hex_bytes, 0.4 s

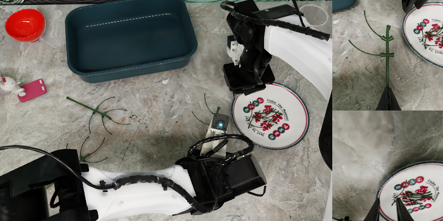R 178 645 378, 1 100 2, 98 -1 19, 25. L 96 666 235, 15 69 71, 97 1 -22, 4. Camera 716, -1 89 45, 100 1 0

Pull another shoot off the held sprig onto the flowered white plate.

87C57C77A80180F7C9BA2800800800800800800FFF
